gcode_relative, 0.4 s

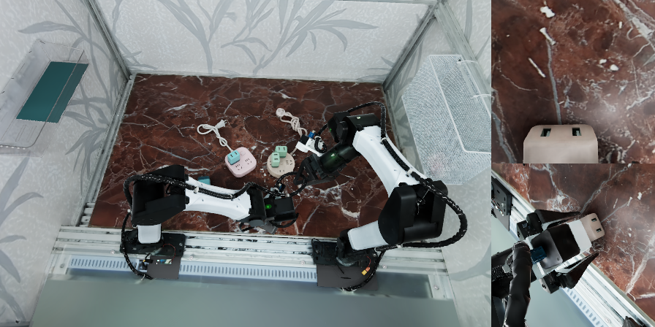R 173 -151 174, -29 61 -74, 30 -67 -68, 61. L 107 -50 28, 28 -16 -95, -49 -87 0, 68. Camera -173 9 922, 47 2 -88, 5 -100 1

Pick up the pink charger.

T1 G91 G1 X0.0 Y0.0 Z0.0 A0.0 B0.0 C0.0 S61.4
T2 G91 G1 X-0.4 Y-0.7 Z0.0 A0.0 B0.0 C0.0 S67.5
